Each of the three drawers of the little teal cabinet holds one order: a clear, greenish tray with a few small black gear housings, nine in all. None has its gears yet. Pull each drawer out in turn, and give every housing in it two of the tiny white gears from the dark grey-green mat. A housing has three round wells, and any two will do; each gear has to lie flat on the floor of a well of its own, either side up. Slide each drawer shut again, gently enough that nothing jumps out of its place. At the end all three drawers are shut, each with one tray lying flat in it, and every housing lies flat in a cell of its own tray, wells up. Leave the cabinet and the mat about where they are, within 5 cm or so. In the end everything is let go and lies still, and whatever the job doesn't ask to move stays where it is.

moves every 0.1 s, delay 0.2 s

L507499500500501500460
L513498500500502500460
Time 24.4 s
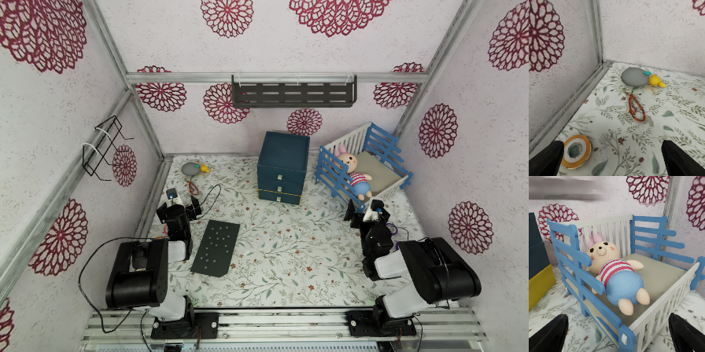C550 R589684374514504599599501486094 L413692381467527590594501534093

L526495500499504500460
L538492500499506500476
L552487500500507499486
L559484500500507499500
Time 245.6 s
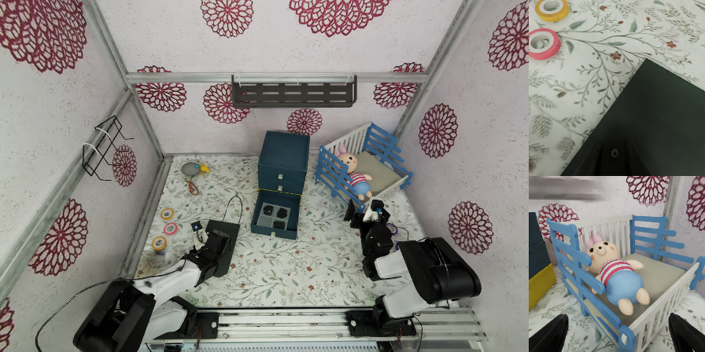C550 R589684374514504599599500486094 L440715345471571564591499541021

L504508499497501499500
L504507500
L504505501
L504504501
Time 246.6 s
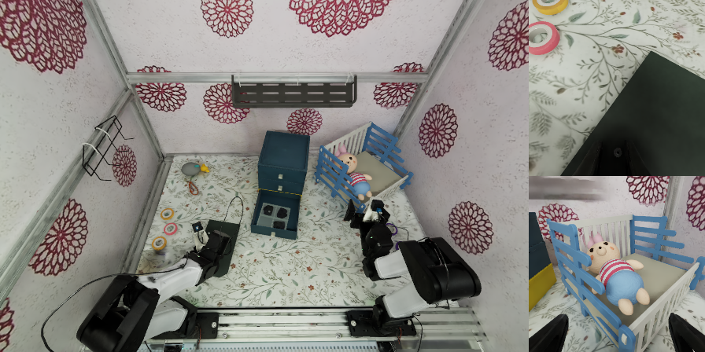C550 R589684374514504599599500486094 L440717344471573562591501541021

L502501501
hold
hold
hold
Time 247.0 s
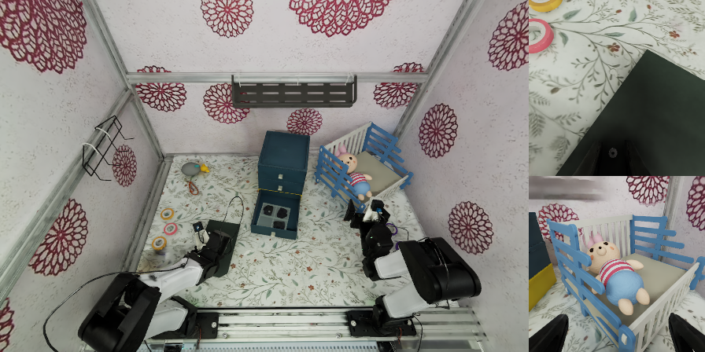C550 R589684374514504599599500486094 L441717345473573563591500541021

hold
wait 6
L500500499500500501479
L500499500500500501479
L499499500500500501493
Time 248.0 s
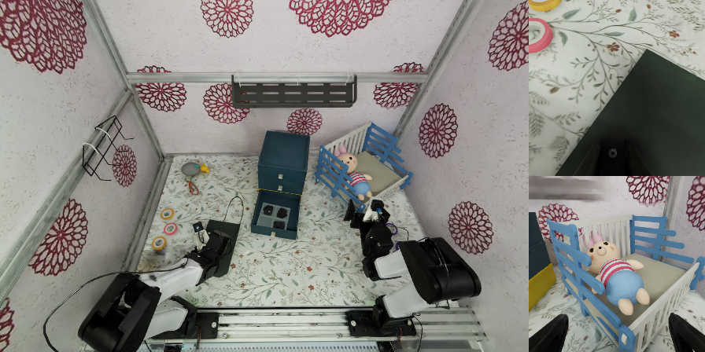C550 R589684374514504599599500486094 L441718345473573563591500540014

L498499500500500501495
L500494502502500499495
L502489504504500498495
L504479508509500496495
L505471510512500494495
L507469513511499495495
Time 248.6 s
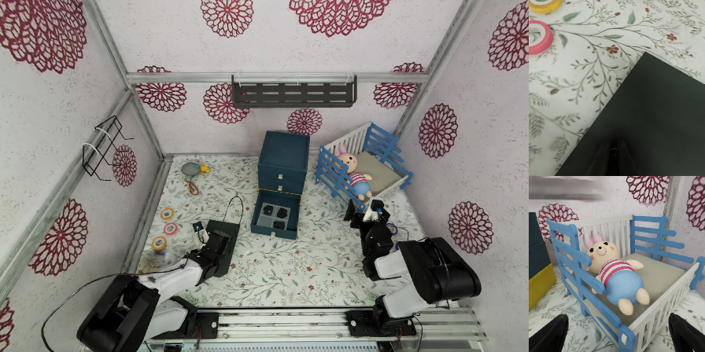C550 R589684374514504599599500486094 L442716345473572564591498540006

L507471515508499497495
L513468523506498498495
L519460532506497497494
L527450539506496495495
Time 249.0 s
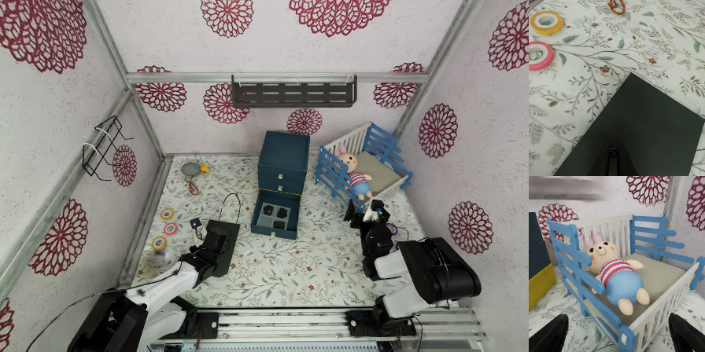C550 R589684374514504599599500486094 L443708349476567571591489540006

L531445541507495494494
L533443539506495493495
L533445536505494493495
L533448532504494493495
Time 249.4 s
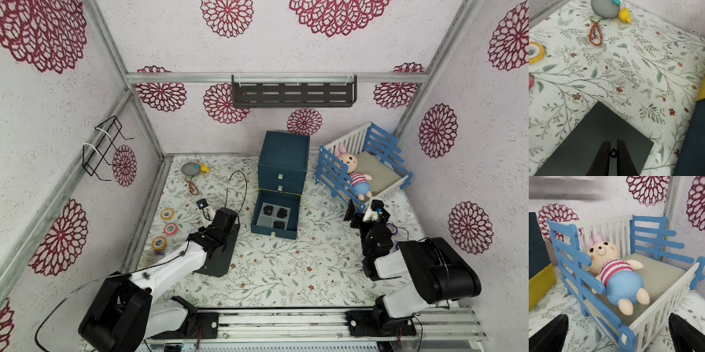C550 R589684374514504599599500486094 L453693362478562575589481541006

L533450529503494493495
L533454525503494493495
L533455523502494494494
L534461521501494494495
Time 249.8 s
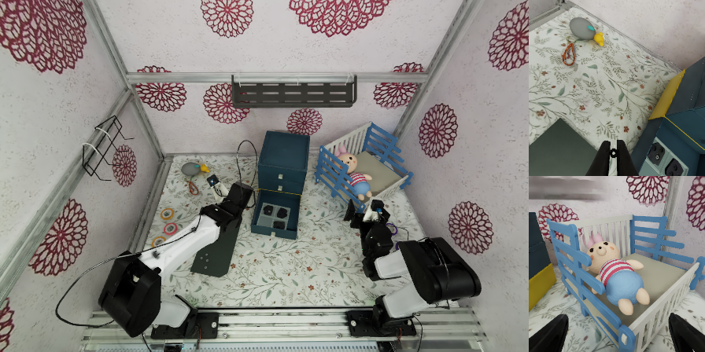C550 R589684374514504599599500486094 L465676375481559578585471543006

L535466519501494494495
L537481516499494495495
L538494513497494496494
L539521510494494500494
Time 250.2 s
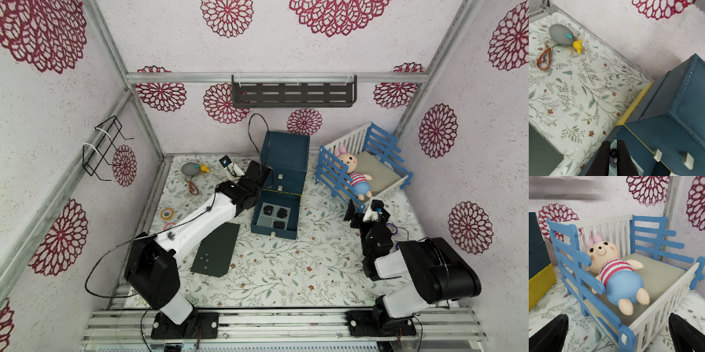C550 R589684374514504599599500486094 L478662384483558580581462545006

L538541508491493503495
L531565504488494508494
L526577503486495511495
L513578500486497514494
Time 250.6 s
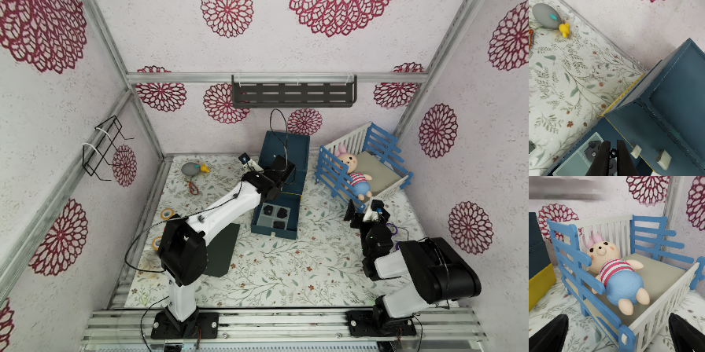C550 R589684374514504599599500486094 L493670389480563575578464551006

L506572500487499515495
L499558498490500514495
L497547498492501512494
L497532499494501509495
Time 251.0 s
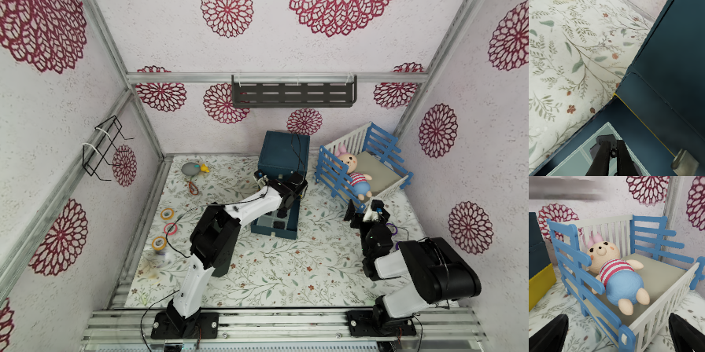C550 R589684374514504599599500486094 L498698389469572563581485557006

L498524499496501507494
L499514499498501506494
L500506500499501504495
L500502500500501503494
